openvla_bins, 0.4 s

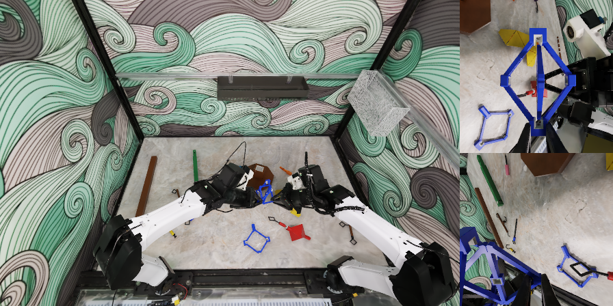R 171 181 797, -65 25 71, 63 70 33, 11. L 100 175 752, 75 28 59, 65 -24 -72, 18. Camera 876, 1 -65 -76

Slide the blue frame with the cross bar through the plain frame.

125 125 126 128 128 128 0 128 128 128 128 128 128 0
